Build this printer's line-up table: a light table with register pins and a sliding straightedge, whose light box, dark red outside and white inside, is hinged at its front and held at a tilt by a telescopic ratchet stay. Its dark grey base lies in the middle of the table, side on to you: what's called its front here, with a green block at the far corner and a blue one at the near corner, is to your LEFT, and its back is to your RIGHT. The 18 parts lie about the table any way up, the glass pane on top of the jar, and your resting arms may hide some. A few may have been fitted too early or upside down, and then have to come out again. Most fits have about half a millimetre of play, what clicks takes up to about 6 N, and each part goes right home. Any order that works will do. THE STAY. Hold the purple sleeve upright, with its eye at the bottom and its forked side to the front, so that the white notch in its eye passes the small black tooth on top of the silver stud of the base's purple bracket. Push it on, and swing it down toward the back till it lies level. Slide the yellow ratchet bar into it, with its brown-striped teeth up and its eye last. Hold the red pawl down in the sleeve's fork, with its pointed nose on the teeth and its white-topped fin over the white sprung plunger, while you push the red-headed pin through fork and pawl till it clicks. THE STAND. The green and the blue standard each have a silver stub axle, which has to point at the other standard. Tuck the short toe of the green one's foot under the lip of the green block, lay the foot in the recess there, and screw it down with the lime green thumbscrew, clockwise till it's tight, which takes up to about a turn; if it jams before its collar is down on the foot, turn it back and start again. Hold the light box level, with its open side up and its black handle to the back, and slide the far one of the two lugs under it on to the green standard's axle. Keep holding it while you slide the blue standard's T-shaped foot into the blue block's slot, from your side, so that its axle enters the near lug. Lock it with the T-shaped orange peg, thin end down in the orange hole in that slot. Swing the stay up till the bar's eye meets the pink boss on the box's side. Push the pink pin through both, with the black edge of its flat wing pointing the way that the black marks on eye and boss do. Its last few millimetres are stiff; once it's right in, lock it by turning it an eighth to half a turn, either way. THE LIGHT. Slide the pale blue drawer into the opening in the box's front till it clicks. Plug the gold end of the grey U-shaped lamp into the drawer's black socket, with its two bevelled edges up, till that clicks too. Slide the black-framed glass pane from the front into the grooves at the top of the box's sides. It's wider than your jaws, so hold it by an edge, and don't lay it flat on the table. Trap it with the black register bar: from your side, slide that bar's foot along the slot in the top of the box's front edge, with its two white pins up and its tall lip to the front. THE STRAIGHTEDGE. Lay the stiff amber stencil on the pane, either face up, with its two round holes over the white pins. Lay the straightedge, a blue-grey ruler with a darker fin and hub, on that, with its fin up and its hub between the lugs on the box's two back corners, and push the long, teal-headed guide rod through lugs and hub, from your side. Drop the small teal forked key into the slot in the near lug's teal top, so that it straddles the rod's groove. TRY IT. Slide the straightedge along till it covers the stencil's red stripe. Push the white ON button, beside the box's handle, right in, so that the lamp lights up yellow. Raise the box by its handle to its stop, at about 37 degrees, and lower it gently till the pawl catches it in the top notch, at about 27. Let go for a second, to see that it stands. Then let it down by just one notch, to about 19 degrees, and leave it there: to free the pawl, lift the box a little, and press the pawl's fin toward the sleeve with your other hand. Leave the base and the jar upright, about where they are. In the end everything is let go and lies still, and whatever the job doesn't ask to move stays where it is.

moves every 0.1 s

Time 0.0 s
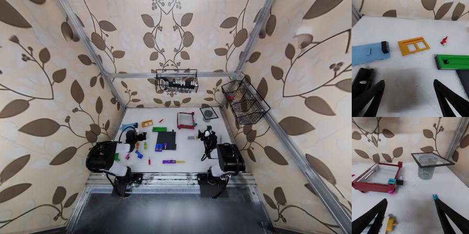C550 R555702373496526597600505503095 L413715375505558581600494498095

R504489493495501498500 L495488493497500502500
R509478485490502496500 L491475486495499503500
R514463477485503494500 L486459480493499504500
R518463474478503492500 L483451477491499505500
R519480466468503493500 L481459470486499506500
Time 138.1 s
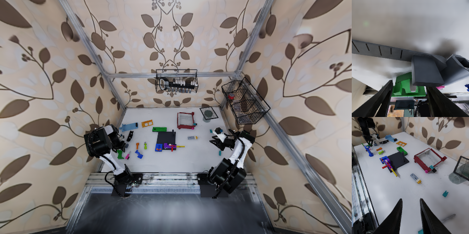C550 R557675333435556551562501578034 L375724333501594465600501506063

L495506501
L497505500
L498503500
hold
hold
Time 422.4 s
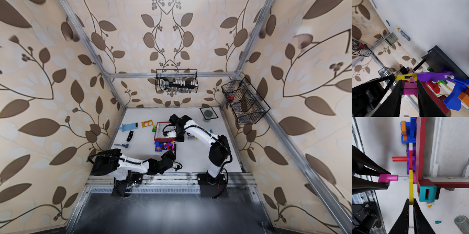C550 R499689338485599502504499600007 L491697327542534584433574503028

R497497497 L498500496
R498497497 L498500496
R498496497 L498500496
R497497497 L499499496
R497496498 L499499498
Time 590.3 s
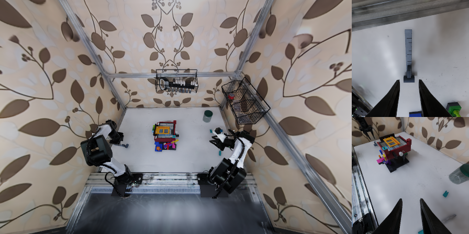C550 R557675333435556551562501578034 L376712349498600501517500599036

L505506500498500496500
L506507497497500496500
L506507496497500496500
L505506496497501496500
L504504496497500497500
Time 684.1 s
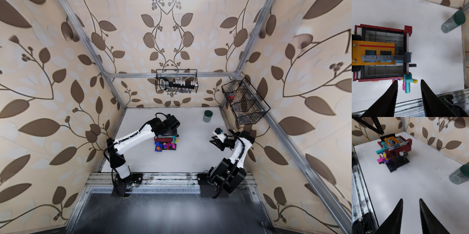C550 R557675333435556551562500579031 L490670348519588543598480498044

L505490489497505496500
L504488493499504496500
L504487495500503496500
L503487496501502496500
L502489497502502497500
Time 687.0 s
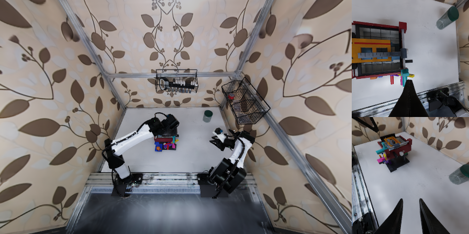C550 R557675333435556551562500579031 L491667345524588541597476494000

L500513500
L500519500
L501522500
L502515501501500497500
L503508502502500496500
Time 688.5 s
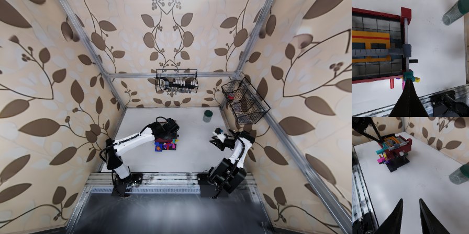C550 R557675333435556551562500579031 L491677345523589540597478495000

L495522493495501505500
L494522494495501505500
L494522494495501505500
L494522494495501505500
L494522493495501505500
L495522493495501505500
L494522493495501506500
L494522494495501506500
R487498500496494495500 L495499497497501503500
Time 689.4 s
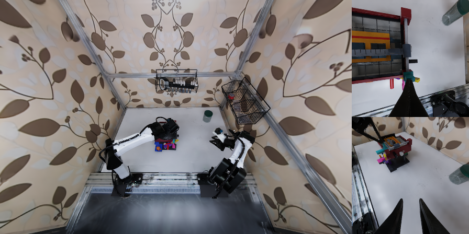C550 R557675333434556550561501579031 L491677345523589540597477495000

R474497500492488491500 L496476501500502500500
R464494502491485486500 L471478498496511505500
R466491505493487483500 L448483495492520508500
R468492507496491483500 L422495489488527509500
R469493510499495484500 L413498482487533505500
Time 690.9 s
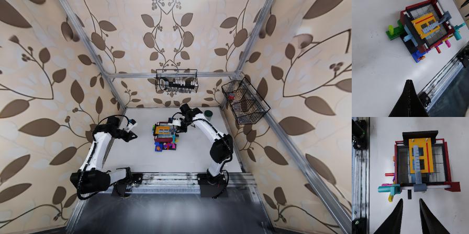C550 R495677354449586503508501600031 L422674341548582530578475442000

R469499524502495497500 L476491490529517489500
R486498511502498498500 L476491491532515491500
R498498503 L477490492534513493500
R498496504 L477489494537511495500
R496495505503500501500 L491488496529510496500
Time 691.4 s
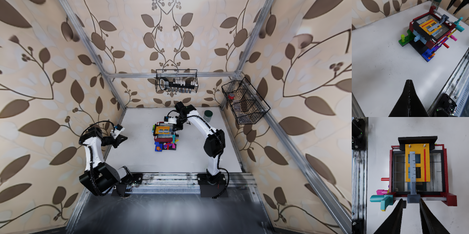C550 R490678357451587500505503600031 L404675339553568551574493433000

R496495506504500501500 L504489498521510496500
R496495505503499501500 L514489500513509495500
R496495505503499501500 L513491499509506494500
R496497504 L512493499506504494500
R497501502 L511494499504503493500
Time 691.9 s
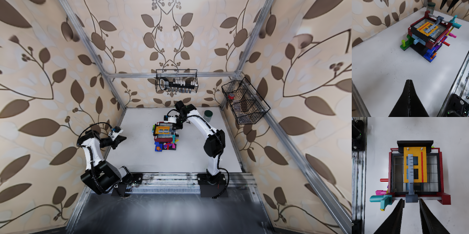C550 R490676358451587502505500600031 L405674339556562555569502427000

R498503501 L509494499503502494500
R499503501 L506494500503501495500
R499503502 L504496500502500497500
R500502501 L502498500
hold
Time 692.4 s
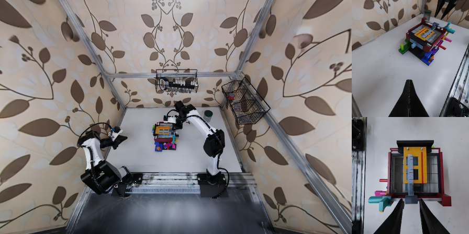C550 R489677359451587502505500600031 L407672339560557555567500426000

hold
hold
R497506500
R493512500
R493512499
R493516498
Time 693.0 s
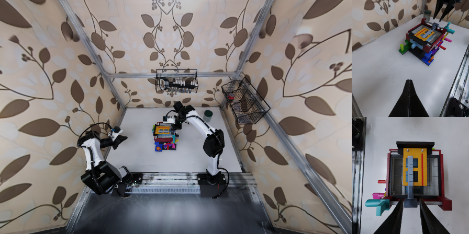C550 R487678359450587503503498600031 L407672339560557556568501426000

R494516499
R494517500
R496514500
R497512500
R497512499
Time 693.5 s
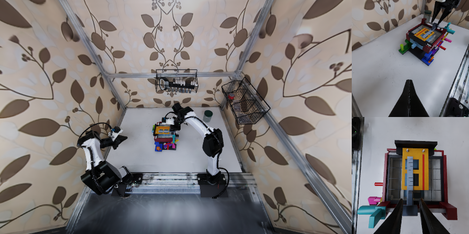C550 R485682360450587503503498600031 L407672339560557556568501426000

R497513498
R496514498498502500500
R496514498498502500500
R498511499498502500500
R499507499498502500500
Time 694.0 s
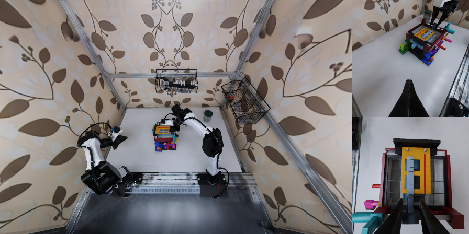C550 R484685360450586503502497600031 L407672339560557556568501426000

R500505498498502499500
R500506497497502499500
R501506497497502499500
R501506497497502499500
R501504498
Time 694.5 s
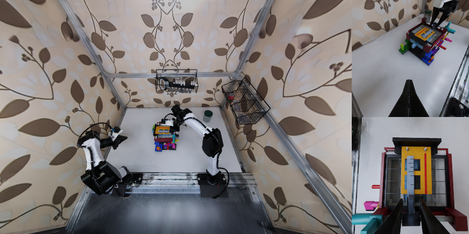C550 R484686359450587503504499600031 L407672339560558556568501426000

R500502499
hold
hold
R500500504500500500481
R501500509500500500481
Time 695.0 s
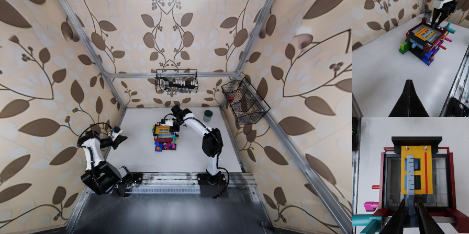C550 R484687359451587502505500600018 L407672339560558556568501426000

R501499513500500500490
R501495517
R502492513
R503491512
R505492511
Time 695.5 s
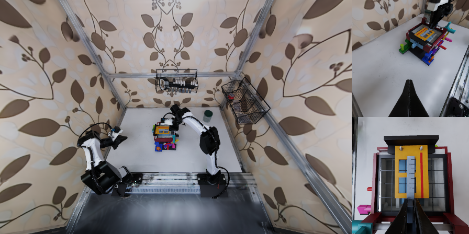C550 R482688363451587501505501600013 L407672339560558556568501426000

R504492513
R504493513
R504493513
R504493512
R504492509
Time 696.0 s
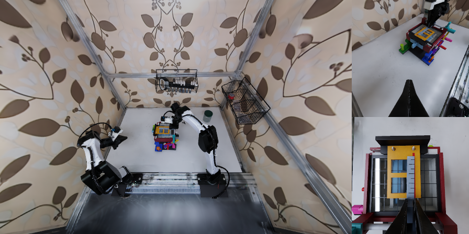C550 R483688366452587502505501600013 L407672339560558556568501426000

R504492506
R503492504
R503493503
R503493503
R503493503
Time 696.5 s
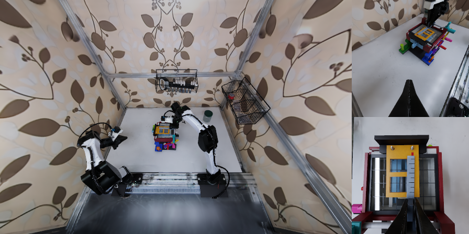C550 R483687367452587502505501600013 L407672339560558556568501426000

R502493503
R501495502
R500498500
hold
hold
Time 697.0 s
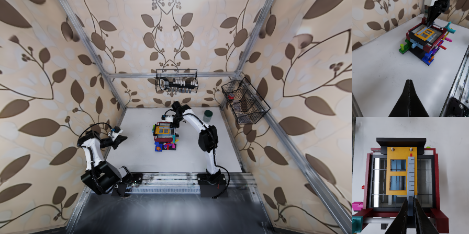C550 R484686368450587502504500600013 L407672339560558556568501426000

hold
hold
R501500500500500500511
R501500500500500500511
R501500500500500500506
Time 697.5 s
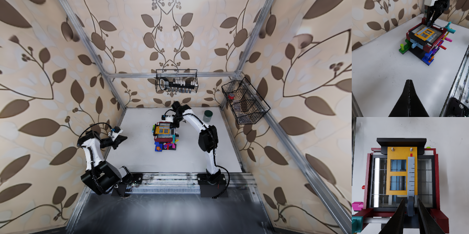C550 R483686368450587502504500600023 L407672339560558556568501426000

hold
R503498500
R504495500
R505492500
R505489500
R505487499
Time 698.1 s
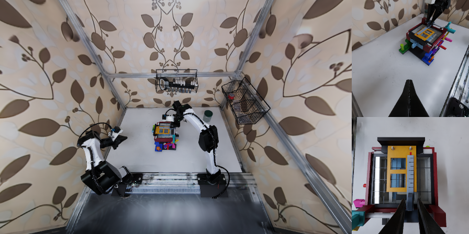C550 R485684368450587502504500600023 L407672339560558556568501426000

R505487499
R506486498
R507484498
R509483497500500502500
R511481496
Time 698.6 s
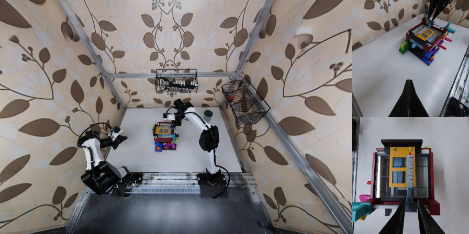C550 R488681368450587501505501600023 L407672339560558556568501426000

R517474493499500508500
R521465491499499514500
R526469487500499520500
R528476482501498523500
R523494482503497524500
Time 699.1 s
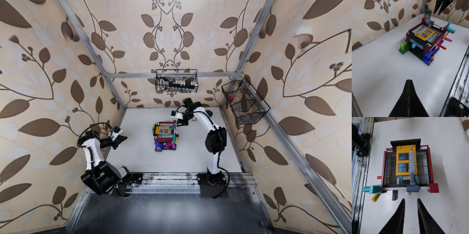C550 R499676365437578498507508599023 L407672339560558556568501426000

R515507488506496524500
R510519493508497522500
R507523497510497520500
R504516501511498517500
R501511503513498515500
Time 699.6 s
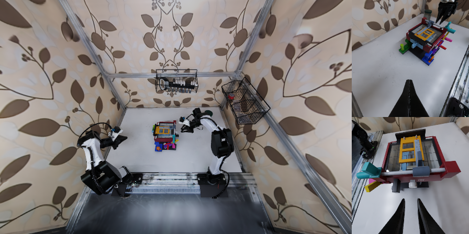C550 R506690361422563497506511599023 L407672339560558556568501426000

R500507503513498513500
R500506501511498511500
R500503501510499510500
R500502501509499508500
R499500500507499507500
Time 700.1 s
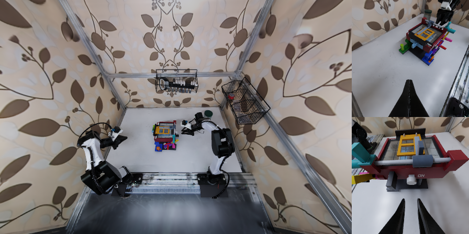C550 R507697361416554501505506600023 L407672339560558556568501426000

R496496500506499505500
R492495500505499504500
R490497498503499503500
R490497498502500503500
R488498496
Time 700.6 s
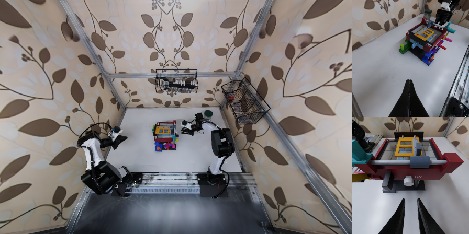C550 R507698363415552504505501600023 L407672339560558556568501426000

R488498495
R491497495
R494496496
R495497495
R496497495
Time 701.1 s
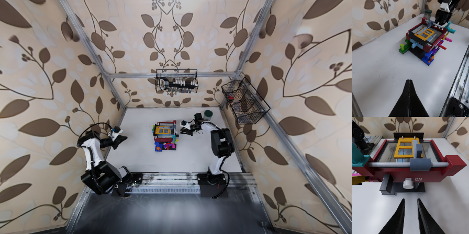C550 R505698363414551504505500600023 L407672339560558556568501426000

R496497494
R496496495
R497495497
R498494499
R499495500
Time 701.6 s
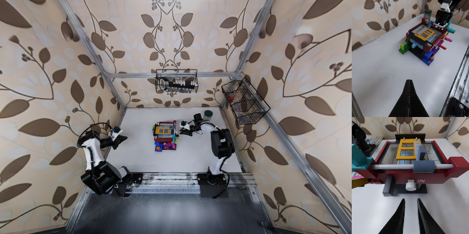C550 R504697362414550504505501600023 L407672339560558556568501426000

R500498500
hold
hold
hold
R495501500500500500476
R491501500500500500476
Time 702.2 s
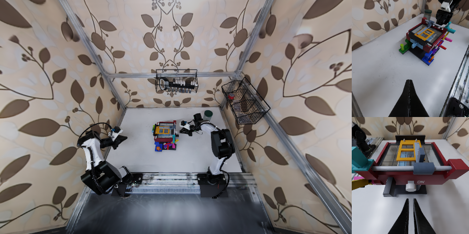C550 R503697362413550504505501600004 L407672339560558556568501426000

R487500500500500500492
R487500501
R490500502501500500500
R493500503
R495500503
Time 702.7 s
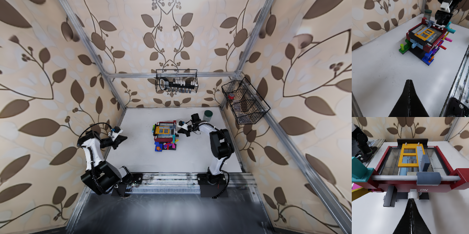C550 R499696361413549502503502600000 L407672339560558556568501426000

R493499502502500500500
R491499502
R490498502503499501500
R489497501503498501500
R489496501503498502500
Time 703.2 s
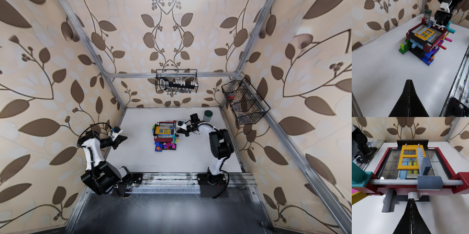C550 R497696361413549502503501600000 L407672339560558556568501426000

R489496501503498502500
R487495501503497502500
R488495501504497502500
R488495501504497502500
R488495501504497502500
R488495501504497502500
R488495501504497502500
R488495501504497502500
R488495501504497502500
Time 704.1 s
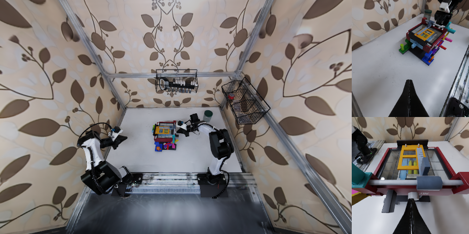C550 R497696361413549502504503600000 L407672339560558556568501426000

R488495501505497502500
R503498502503499501537
R518502502502500499537
R522502503502501498524
R529494495503502501500
R533485488504503504500
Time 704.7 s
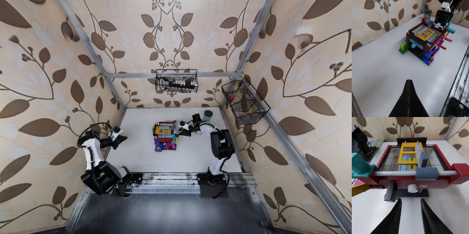C550 R502696360413548504505502600037 L407672339560558556568501426000

R522482480504501504500
R509485479503499502500
R500492482
R498499485
R495503489498499498500
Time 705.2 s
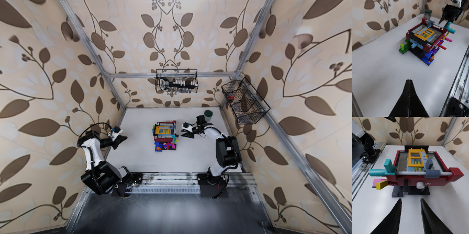C550 R506690354411546506506497600037 L407672339560558556568501426000

R494505493497499497500
R493506495497500497500
R494507497498501496500
R495508499498501495500
R495508500499501494500
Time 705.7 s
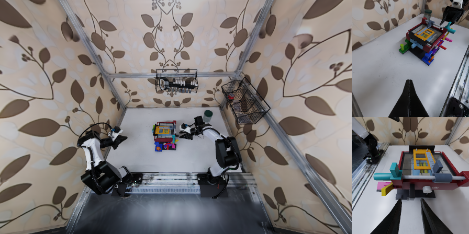C550 R502691350412547502503500600037 L407672339560558556568501426000

R498507502500502495500
R500506504500502496500
R502505505501502497500
R502505505501502497500
R502505505501502497500
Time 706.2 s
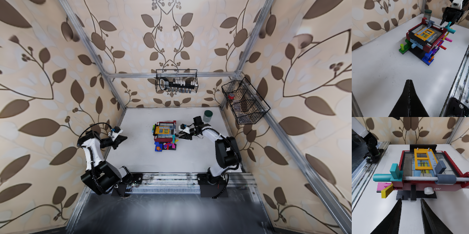C550 R501691350412548502503501600037 L407672339560558556568501426000

R502505505501502497500
R502504504500502497500
R502503503
R501502502
hold
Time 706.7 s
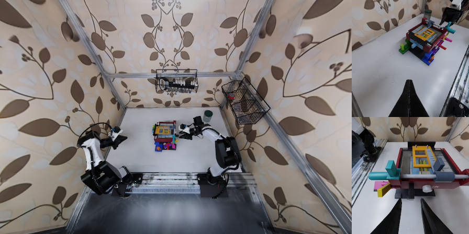C550 R502692351414550504505500600037 L407672339560558556568501426000

hold
hold
hold
R495503500
R490505501
R488507501
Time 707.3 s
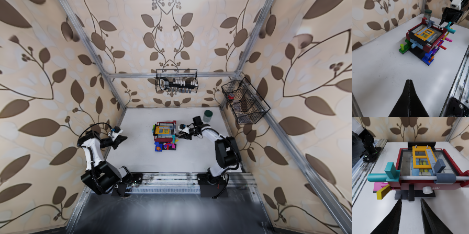C550 R500692351414550504504500600037 L407672339560558556568501426000

R490508501
R492510501
R493511501
R492512500
R492511500
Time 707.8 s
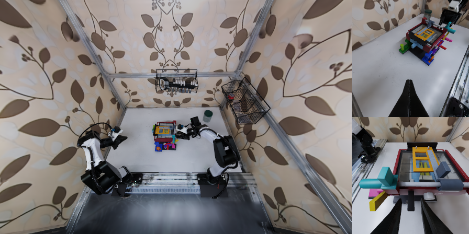C550 R497694351414550504504500600037 L407672339560558556568501426000

R494510500
R496508500
R498507500
R499507499
R500508499
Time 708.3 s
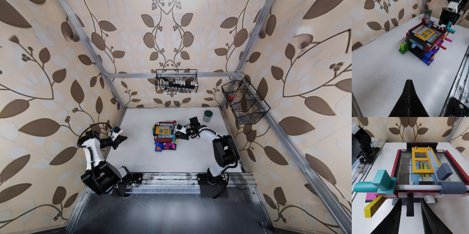C550 R495694352413550504505499600037 L407672339560558556568501426000

R500508498
R500508498
R500506498
R500503500
hold
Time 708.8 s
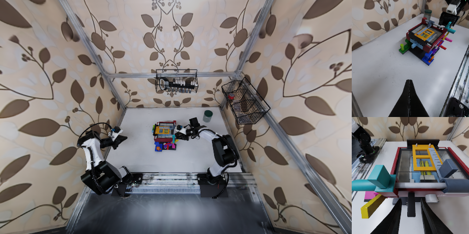C550 R496696351414550504505501600037 L407672339560558556568501426000

hold
R500500500500500500463
R500500500500500500463
R500500500500500500485
R500500500500501500489
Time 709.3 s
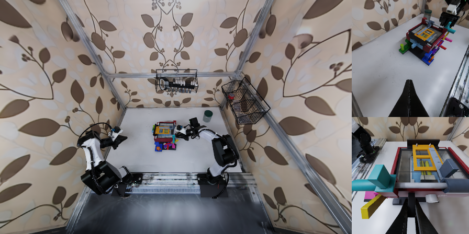C550 R495696351414550504505501600012 L407672339560558556568501426000

R500500500500501500489
R500500500500501500489
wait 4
R499496500499500497490
R498492500499500494490
R495483500499500487490
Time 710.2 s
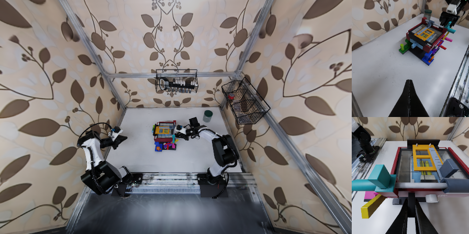C550 R495695351415552503504500600012 L407672339560558556568501426000

R492475500499501480490
R488470500499501476490
R486469499499501474490
R485471500499501475490
R484473500499501476490
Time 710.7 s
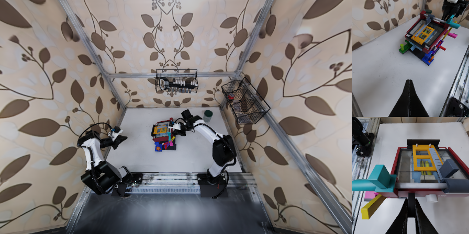C550 R491684352435576503504500600012 L407672339560558556568501426000

R482475501499501476490
R481476501499501476490
R485482501499501482490
R490489500499501488490
R494493501499500493490
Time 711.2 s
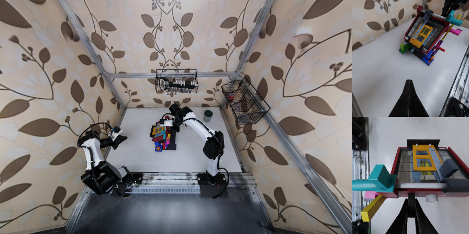C550 R484677352457590502504500600012 L407672339560558556568501426000

R494494501499500494490
R494494501499500494490
R493494500500500494490
R495496500500500496490
R497498500
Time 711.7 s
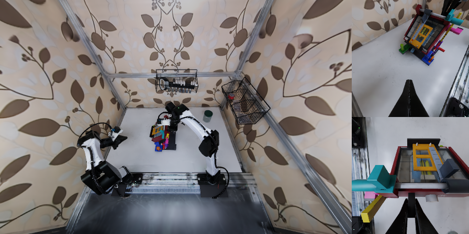C550 R483675352464593501504500600012 L407672339560558556568501426000

R497498500
R497498500
R497498500
R497498501
R497498500
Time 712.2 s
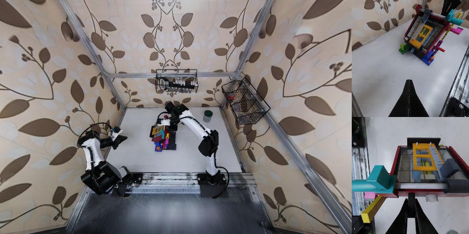C550 R483675352465594501504500600012 L407672339560558556568501426000

R497498500
R497498501
R501501500500500504490
R504504500500500507490
R506506500500500510490
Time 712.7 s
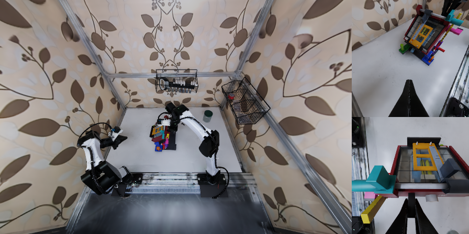C550 R483676352463593502505500600012 L407672339560558556568501426000

R507507501500500512490
R506506501500500510490
R504504501500500508490
R503503501500500507490
R503503501500500506490
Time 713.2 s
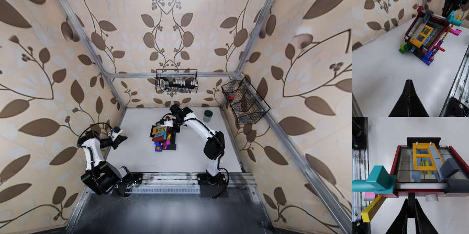C550 R486678352456590502505500600012 L407672339560558556568501426000

R503503501500499507490
R503503501500500506490
R503503501500500507490
R503503501500500507490
R503503501500500507490
